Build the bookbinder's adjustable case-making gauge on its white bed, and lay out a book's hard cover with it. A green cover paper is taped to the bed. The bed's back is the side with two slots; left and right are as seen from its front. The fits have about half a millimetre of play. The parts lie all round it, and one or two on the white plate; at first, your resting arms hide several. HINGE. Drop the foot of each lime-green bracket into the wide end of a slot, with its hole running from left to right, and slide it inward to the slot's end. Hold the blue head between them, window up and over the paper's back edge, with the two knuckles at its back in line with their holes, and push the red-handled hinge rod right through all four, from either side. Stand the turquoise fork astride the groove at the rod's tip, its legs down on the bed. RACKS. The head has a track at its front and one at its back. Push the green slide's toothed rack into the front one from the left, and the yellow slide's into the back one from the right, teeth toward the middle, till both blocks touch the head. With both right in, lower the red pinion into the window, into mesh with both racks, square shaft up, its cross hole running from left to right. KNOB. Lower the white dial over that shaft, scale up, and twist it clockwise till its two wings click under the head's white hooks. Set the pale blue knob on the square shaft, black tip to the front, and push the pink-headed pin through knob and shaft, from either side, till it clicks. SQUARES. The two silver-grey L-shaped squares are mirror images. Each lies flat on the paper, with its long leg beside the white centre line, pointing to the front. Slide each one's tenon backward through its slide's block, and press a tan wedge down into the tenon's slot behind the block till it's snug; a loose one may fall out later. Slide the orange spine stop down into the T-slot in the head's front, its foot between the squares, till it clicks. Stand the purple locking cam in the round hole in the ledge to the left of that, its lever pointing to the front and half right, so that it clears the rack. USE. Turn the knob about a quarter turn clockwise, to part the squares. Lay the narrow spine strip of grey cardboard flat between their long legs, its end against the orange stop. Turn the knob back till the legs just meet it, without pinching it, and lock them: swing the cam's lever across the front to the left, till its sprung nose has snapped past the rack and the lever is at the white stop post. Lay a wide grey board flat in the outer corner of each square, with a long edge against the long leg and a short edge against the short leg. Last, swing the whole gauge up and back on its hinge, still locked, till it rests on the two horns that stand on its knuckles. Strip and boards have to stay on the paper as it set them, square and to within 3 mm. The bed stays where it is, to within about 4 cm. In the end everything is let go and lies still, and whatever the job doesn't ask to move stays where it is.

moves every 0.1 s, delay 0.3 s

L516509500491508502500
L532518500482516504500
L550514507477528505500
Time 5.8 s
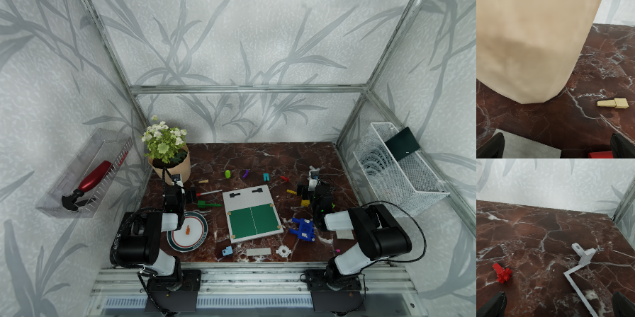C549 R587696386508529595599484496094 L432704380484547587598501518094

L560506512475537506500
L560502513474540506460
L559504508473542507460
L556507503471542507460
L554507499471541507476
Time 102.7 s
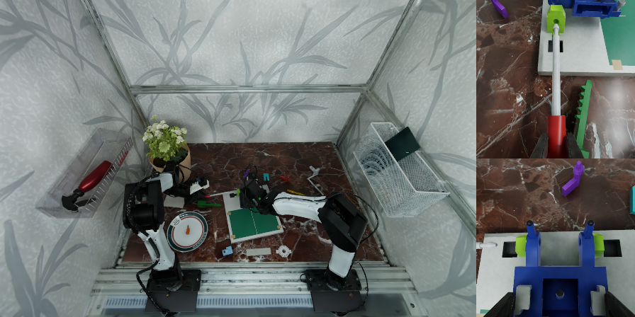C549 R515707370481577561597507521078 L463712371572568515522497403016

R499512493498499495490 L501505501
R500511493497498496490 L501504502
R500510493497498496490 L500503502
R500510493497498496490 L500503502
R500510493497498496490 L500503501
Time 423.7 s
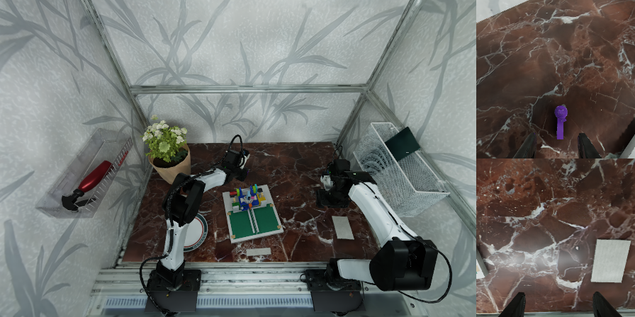C549 R592687349501598518600499500059 L507707408538570560584500446037

R499502494 L505502503
R499501497 L503501502
hold
hold
hold
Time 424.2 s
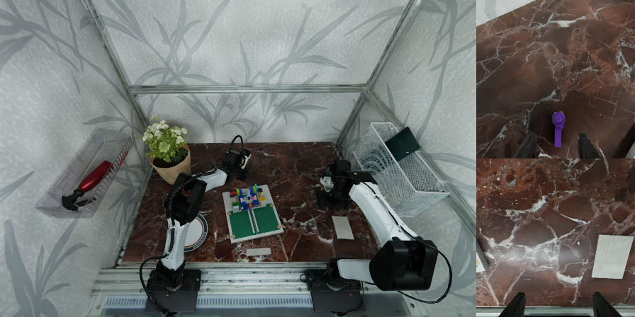C549 R592688347500599515600500502059 L509707410540568561583501445037

hold
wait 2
L501504502
L503508505500500499500
L505515507
L506519508
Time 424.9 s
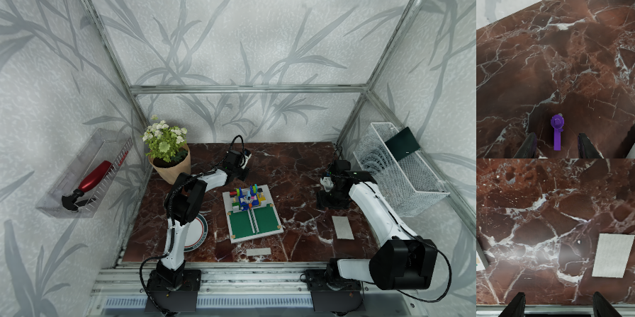C549 R592688347500599514600500502059 L509707410541567562583501444037

L506518508
L506515507
L505509505
L504506504500500499500
L504502503
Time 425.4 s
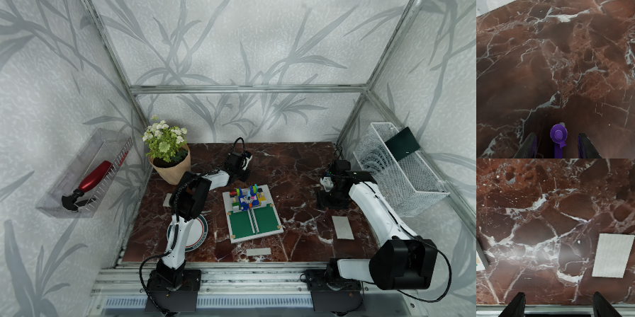C549 R592688347500599514600500502059 L511715413540568561583501444037

L503500502
L502500499
L501501498
L501501498
L501501498
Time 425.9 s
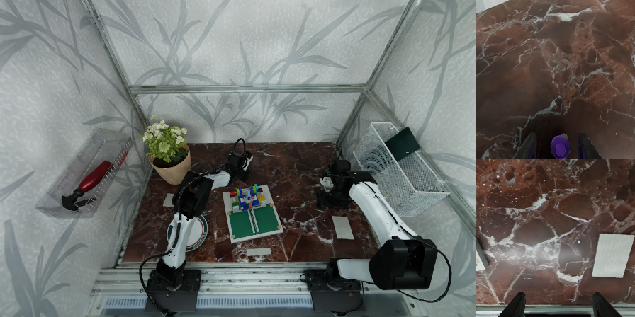C549 R592688347500599514600500502059 L512716414541567562583501444037

L501501498
L501501498
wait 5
L499501499500499500464
L499501499500500501464
L499501499500500501484
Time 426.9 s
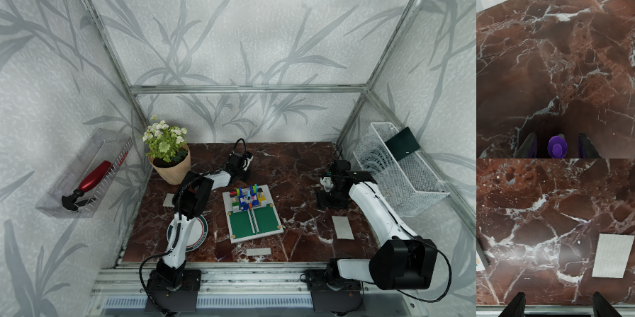C549 R592688347500599514600500502059 L512716414541567561583500444037

L499501499500500501486
L499501499500500501486
L499501499500500501486
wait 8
R480497506505508511500 L501495494496500498490
R459493512509517521500 L503490489492501496490
R439487517513522532500 L504475480481500483490
R429482518516525539500 L506460471471499471490
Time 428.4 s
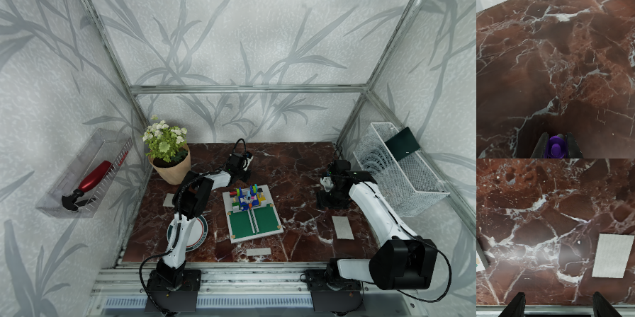C549 R591688347499599515600501500059 L512716414541567561583500444015

R431481516517526542468 L507449469468498462490
R435479517517527543468 L504439474470496458490
R441476519518527544482 L503440476471496458490
R444472522520528544500 L504446474471498458490
R448467523522529546500 L505449473471499458490
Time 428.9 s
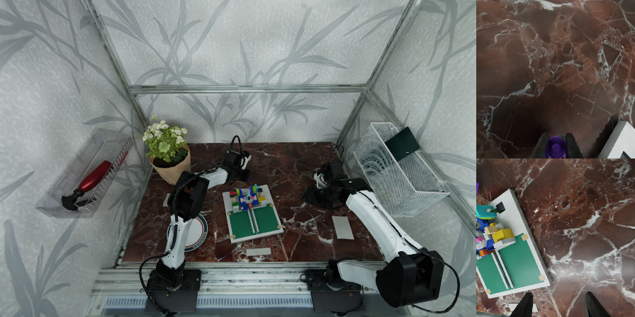C549 R572684352472589535591537480037 L514711406555570545581469450015

R450462524524530547500 L505448474472499457490
R454456524525531549500 L504441477474499457490
R457450524526532551500 L504435480476499456490
R455451520525530551500 L502433479478500457490
R454454517523528551500 L500433477480500459490
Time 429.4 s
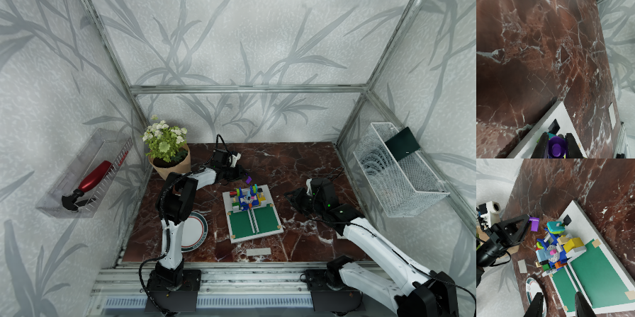C549 R550680354449559562553579469028 L513701396580553528559422479015

R454473522517522540500 L498439475483501464490
R457486527513517530500 L497443476486501468490
R474494527508511517500 L497454480491501476490
R485492524506506509500 L497465482495501484490
R494480514506503507500 L497469490500501489490
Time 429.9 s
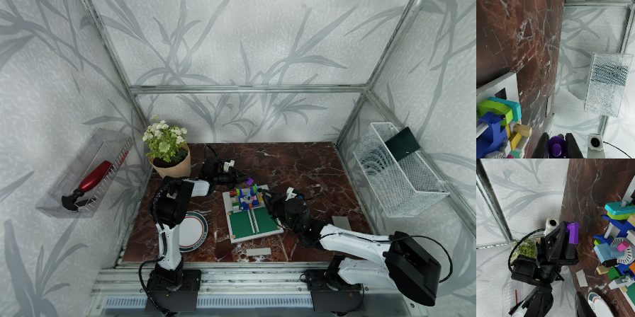C549 R524681358449524582507597476028 L513691384596521521517403517015

R498482508505502505500 L499470495503502493490
R502489504504502503500 L500471499506502494490
R503492503503502502500 L500474499506502495490
R503493503503502502500 L500476499506502496490
R503493503503502502500 L499478499506502497490
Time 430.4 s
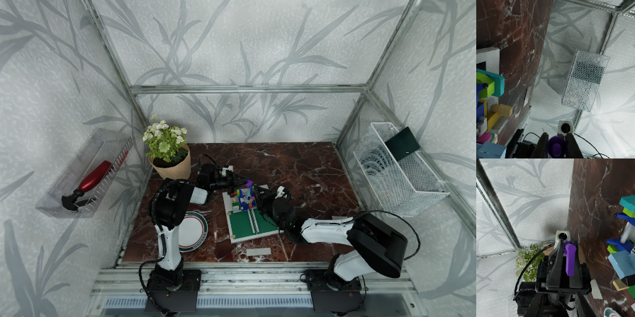C549 R519681363450519585500598478028 L512689380597512521506404527015

R503494503503502502500 L500481499505502497490
R503496502 L499487500504501498490
R503499501 L499494502
R502502500 L499498503
R501504499 L499499503
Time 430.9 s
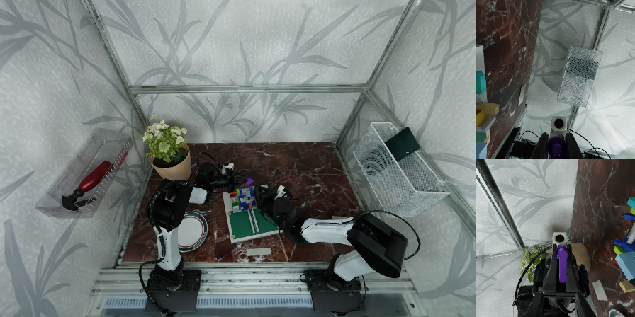C549 R519679364451516586497598480028 L512683379598508520503402522015

R501505499 L499499503
R501505499 L499499503
R501504499 L500499502
R501504499
R501503499
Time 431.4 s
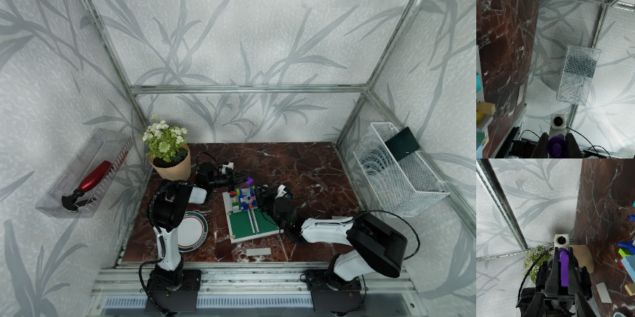C549 R519678364452515586496598481028 L512683380598507520503402521015

R500502499
hold
hold
hold
R496501504499498499500
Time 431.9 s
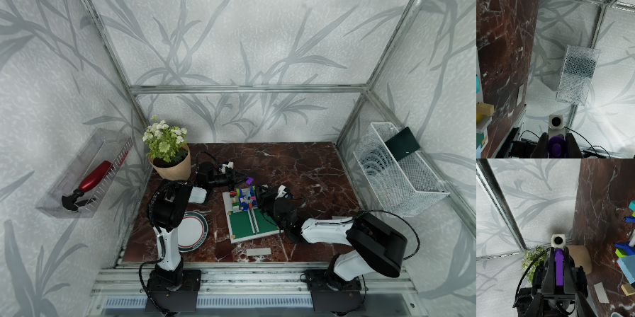C549 R520679364452515586497598481028 L512682380598507520503402521015

R492503508499497498500
R489502514499497498500
R484499519500496499500
R483494519501497500500
R485494518
R487494513
R489494511
R491494507
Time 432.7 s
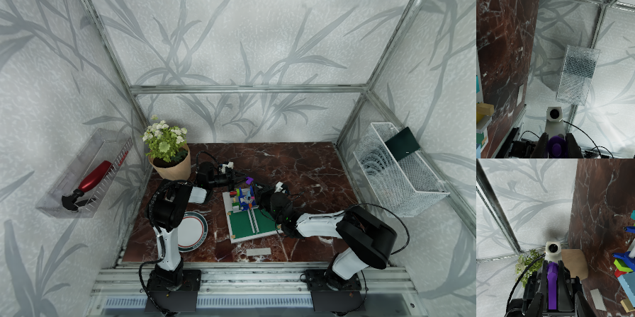C549 R517682371452518586501598480028 L512682380598507520503402521015

R493492504
R494491502
R494491502
R494491502
R494491503
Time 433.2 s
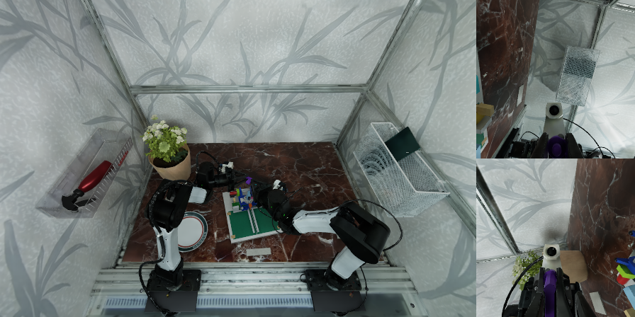C549 R516683373452519586502598479028 L512682380598507521503402521015

R495492502
R497495501
R499499501
hold
hold
hold
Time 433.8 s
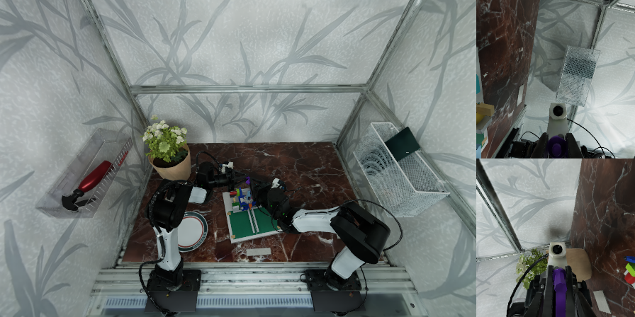C549 R515681373451517585500598480028 L512682380598507521503402521015

hold
R500500500500501500472
R500500500500501500472
R500500500500501500489
R499499499500500501494
R499499499500500501494
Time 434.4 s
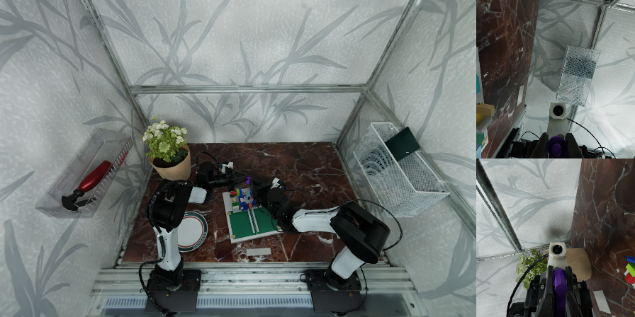C549 R515681374450517585500598480009 L512682380598507521503402521015

R499499500500500501494
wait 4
L500500500500501500516
L500500499500501500516
R499500499500499499494 L497500498500502500514
R498502497501498497494 L493500496
R495509491502490488494 L487506493498503502500
R493515485504483479494 L481513490496503504500
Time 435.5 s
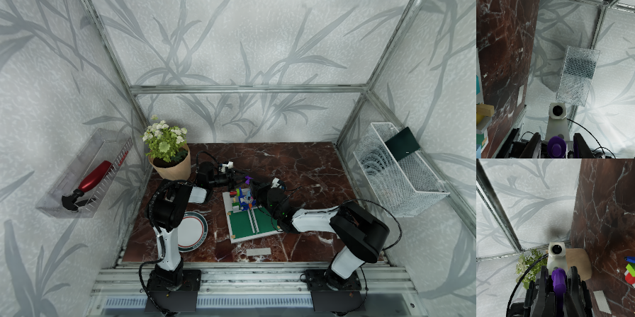C549 R514681374450517585500598480007 L512682380598507521503402521029

R493522478506474469494 L468525478493504512500
R496525473507469463494 L458536465490506520500
R501522472508466461494 L443529447491510532500
R503521471508465460494 L434523432492514540500
R503520472508465460494 L430515437495515547500
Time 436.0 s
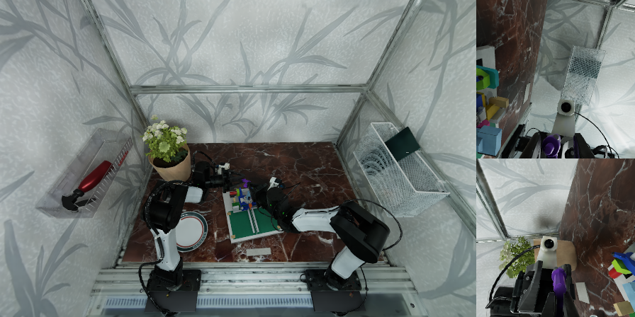C549 R512685371442524578520597485007 L505685379597514519509403523029

R503517473508465461494 L422509442499514554500
R505516473508465462494 L415507445500513560530
R508515473508465462494 L410507446500512564530
R509516473508465462494 L411509443499512564517
R509515473508465462494 L417513443496511561500
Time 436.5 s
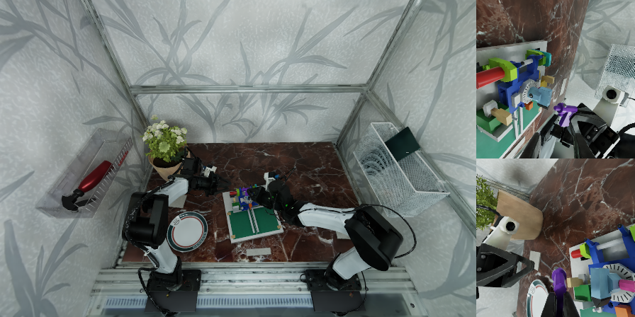C549 R512690365432548555564575514007 L486687371584551517548414519042

R510515475508466462494 L426518446493510555500
R510518476507466461494 L429517453493508552500
R508522477505469463494 L433511459496506546500
R507523478504471465494 L436506461498505541500
R508521482504477471494 L449508464497503530500
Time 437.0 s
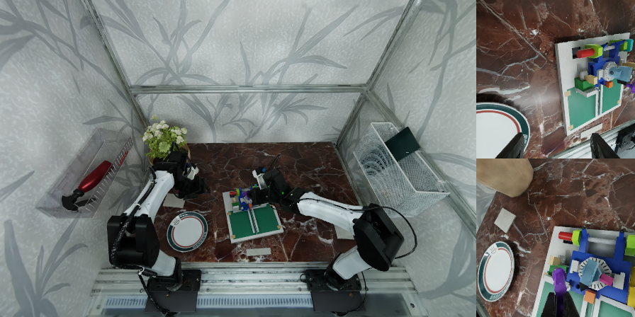C549 R512689362438567541577544546007 L460686358539591516591460508059

R508517485503481476494 L461510468495502521500
R509516487503484478494 L477510478494500512500
R508515489502484479494 L487509484494499506500
R505514491503485482494 L494508488494498503500
R503514493503486484494 L495508488494498501500
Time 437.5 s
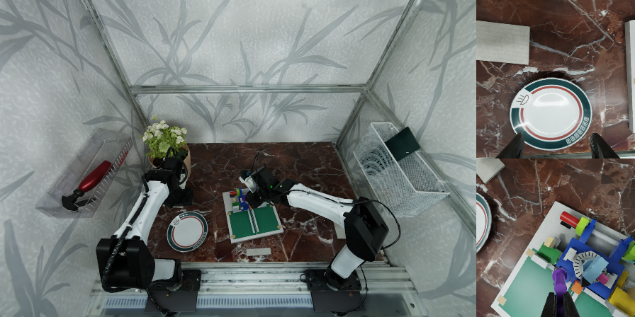C549 R511693359453583530569513572007 L442686348502598518600498501059

R502518495502491489494 L496508488495498501500
R501522498500495494494 L496508488495498501500
R504523496498498495494 L496508488495498501500
R506523495497499496494 L496505491495498501500
R508520493497499496494 L497503494497498501500
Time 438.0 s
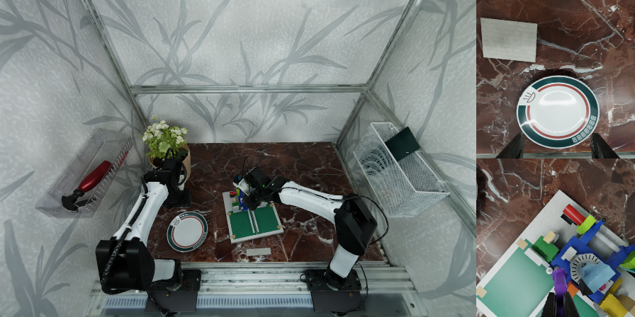C549 R509697359461587529560500580007 L442687348500598517600499501059

R509517492497499496494 L498502497
R508513492498499496494 L499501499
R507511493498499497494 L500501499
R508511493498499497494
R508511492497499496494
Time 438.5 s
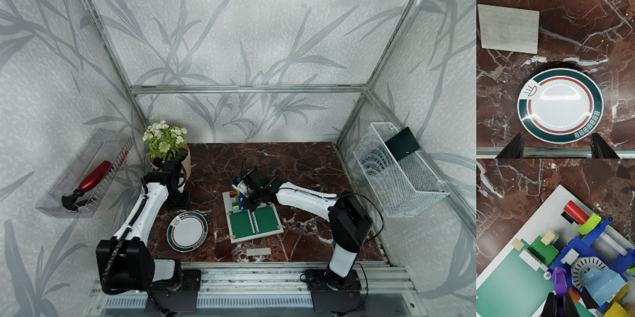C549 R509700360461588528559500581007 L441688345499599514600501501059

R507509493497499497494
R505505496
R504504496
R503503496
R502501497
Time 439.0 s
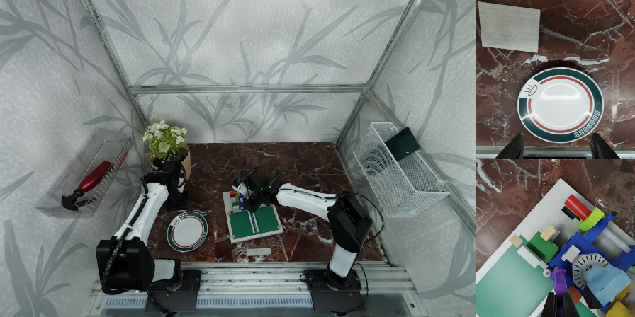C549 R510702359462588528559500581007 L441688345499599513600501502059

hold
hold
hold
hold
hold
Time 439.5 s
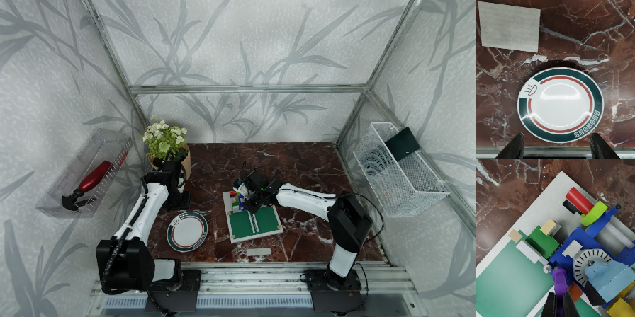C549 R511703358464589526559500581007 L441688345499599513600501503059

R499498500
R498498501
R498497501
R498497501
R498499502
R498501502
R498503502500500500494
R498505501
